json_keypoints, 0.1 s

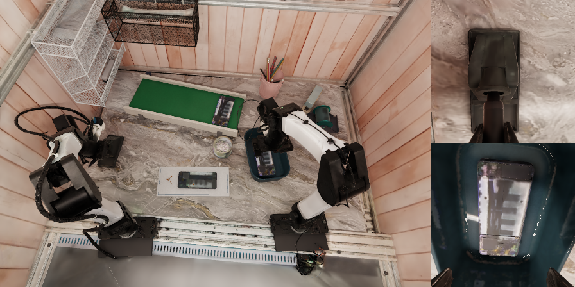R 247 -214 98, -2 -1 -100, 15 -99 0, 90. L 280 426 72, 32 -6 -95, -15 -99 1, 19. Camera -151 0 942, 46 -2 -89, -3 -100 0
{"right": {"points": [249.2, -213.1, 218.5, 238.2, -159.8, 98.3, 255.0, -268.0, 98.7]}, "left": {"points": [241.2, 433.0, 185.4, 276.9, 407.3, 72.1, 282.7, 445.5, 71.8]}}

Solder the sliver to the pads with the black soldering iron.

{"right": {"points": [249.2, -213.1, 218.7, 238.1, -159.3, 98.5, 255.0, -268.4, 98.9]}, "left": {"points": [233.1, 434.4, 198.7, 263.6, 417.5, 83.5, 266.8, 437.3, 83.2]}}
